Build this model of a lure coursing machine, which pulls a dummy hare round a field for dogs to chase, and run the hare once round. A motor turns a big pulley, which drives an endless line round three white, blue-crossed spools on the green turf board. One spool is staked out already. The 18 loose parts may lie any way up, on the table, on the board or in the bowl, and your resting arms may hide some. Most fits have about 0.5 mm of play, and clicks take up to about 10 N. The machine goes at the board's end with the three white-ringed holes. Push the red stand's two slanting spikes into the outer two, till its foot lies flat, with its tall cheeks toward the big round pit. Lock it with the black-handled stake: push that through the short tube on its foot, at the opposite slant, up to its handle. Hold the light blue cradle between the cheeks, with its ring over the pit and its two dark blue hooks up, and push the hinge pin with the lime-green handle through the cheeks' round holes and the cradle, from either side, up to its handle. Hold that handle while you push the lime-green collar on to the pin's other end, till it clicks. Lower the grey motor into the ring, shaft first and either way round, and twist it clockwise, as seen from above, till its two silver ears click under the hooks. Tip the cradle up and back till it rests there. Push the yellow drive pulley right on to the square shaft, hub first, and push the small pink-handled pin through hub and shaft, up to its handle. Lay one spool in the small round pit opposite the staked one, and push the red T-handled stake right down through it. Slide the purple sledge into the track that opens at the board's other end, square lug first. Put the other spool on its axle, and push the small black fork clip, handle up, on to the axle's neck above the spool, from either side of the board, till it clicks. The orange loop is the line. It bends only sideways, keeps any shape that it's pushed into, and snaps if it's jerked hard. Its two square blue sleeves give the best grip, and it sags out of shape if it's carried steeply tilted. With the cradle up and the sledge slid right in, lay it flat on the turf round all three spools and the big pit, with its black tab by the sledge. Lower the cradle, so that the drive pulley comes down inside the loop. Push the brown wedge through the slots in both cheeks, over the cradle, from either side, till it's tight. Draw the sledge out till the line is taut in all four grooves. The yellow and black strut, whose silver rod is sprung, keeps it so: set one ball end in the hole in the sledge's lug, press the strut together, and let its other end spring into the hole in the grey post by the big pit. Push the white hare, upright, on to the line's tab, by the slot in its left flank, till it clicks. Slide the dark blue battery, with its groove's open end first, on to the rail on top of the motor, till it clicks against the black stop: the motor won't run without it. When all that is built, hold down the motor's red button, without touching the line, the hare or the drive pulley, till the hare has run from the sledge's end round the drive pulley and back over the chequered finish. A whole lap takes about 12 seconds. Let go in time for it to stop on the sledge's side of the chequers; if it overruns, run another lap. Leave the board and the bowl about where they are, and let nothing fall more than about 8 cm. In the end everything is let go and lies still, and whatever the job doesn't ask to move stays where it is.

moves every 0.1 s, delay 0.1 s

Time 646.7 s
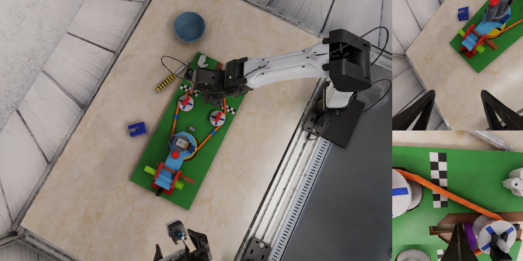C583 R515708310481597516544494589000 L488661199459583537589529535080

R505489508
R504493507
R503496507
R501497507
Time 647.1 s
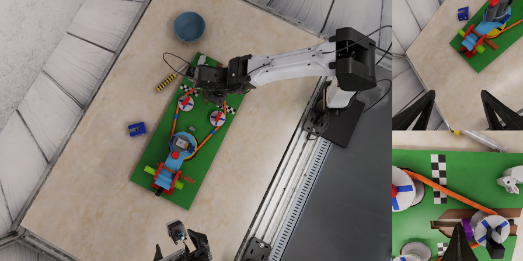C583 R516706310480597514545496589000 L488661199459583537589529535080

R501497507
R500497504
R499497501501501500500
R498496498
R497496495500500500500
R497496493
R497496493
R496496493
R496496493
R496496493
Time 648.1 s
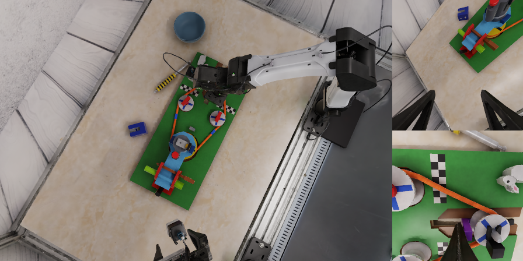C583 R517706310480597514545496589000 L489661199459583537589529534080

R496496493
R496496493
R495497494
R495498494
R494499495
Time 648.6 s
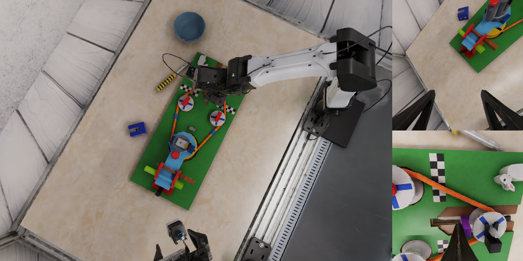C583 R517705310482597516546494589000 L489661199459583537589529534080

R495500496
R495500496
R496501496
R496501496
R497501496
R497501497
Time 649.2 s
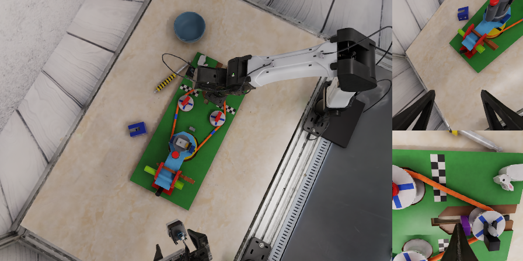C583 R517704310482597516546494589000 L489661199459583537589529534080

R497502497
R498502497
R499502498
R500502498
